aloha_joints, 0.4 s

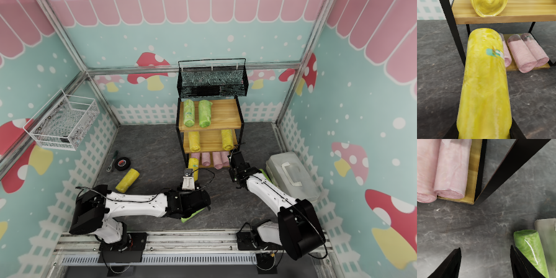R joints 22 72 42 -27 20 2, 302 -242 102, 59 -13 -80, 17 -95 27, 58. L joints -76 94 58 -24 -55 -57, 223 -2 137, 87 -5 -49, -5 -100 2, 38. Camera -143 -94 893, 64 1 -77, 0 -100 -2
[-1.334, 1.648, 1.016, -0.427, -0.964, -0.994, 0.41, 0.386, 1.264, 0.731, -0.474, 0.351, 0.030, 0.63]

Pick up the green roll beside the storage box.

[-1.353, 1.825, 1.337, -0.626, -1.078, -1.036, 0.00, 0.238, 1.262, 0.796, -0.649, 0.286, -0.158, 0.63]
